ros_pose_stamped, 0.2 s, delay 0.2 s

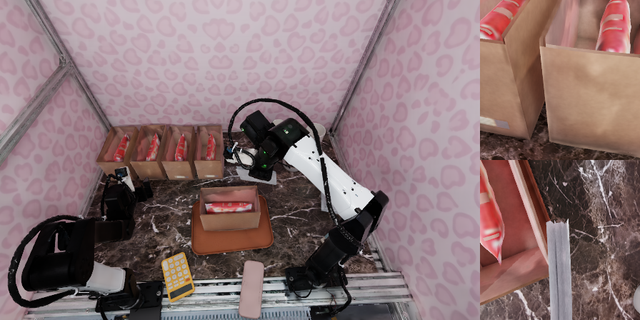R 280 -123 274, 29 15 -95, 92 -31 23, 6. L 380 330 112, 93 10 -36, 11 -99 1, 94. Camera -137 -26 881, 61 -7 -79, -10 -100 1
right_pose: {position: {x: 0.2804, y: -0.1228, z: 0.2738}, orientation: {x: 0.792, y: 0.588, z: 0.162, w: 0.026}}
right_gripper: {position: 0.0056}
left_pose: {position: {x: 0.3796, y: 0.3296, z: 0.1122}, orientation: {x: -0.822, y: -0.049, z: -0.567, w: 0.028}}
left_gripper: {position: 0.0942}

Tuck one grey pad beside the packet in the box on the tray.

right_pose: {position: {x: 0.2752, y: -0.0408, z: 0.2712}, orientation: {x: 0.701, y: 0.687, z: 0.168, w: -0.090}}
right_gripper: {position: 0.0011}
left_pose: {position: {x: 0.3797, y: 0.3297, z: 0.1125}, orientation: {x: -0.822, y: -0.050, z: -0.567, w: 0.028}}
left_gripper: {position: 0.0944}
